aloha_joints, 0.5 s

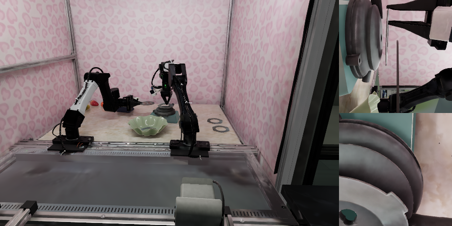R joints 21 139 136 -86 2 -63, 443 -146 108, 2 -2 -100, 99 -12 2, 19. L joints -15 137 66 80 79 -100, 396 28 110, -7 -100 2, 3 2 100, 2. Camera -998 -292 536, 94 8 -33, 9 -100 0
[-0.263, 2.396, 1.148, 1.405, 1.388, -1.745, 0.02, 0.358, 2.421, 2.378, -1.508, 0.038, -1.103, 0.21]

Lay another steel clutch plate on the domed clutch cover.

[-0.263, 2.392, 1.148, 1.405, 1.388, -1.745, 0.00, 0.361, 2.432, 2.373, -1.499, 0.017, -1.234, 0.45]
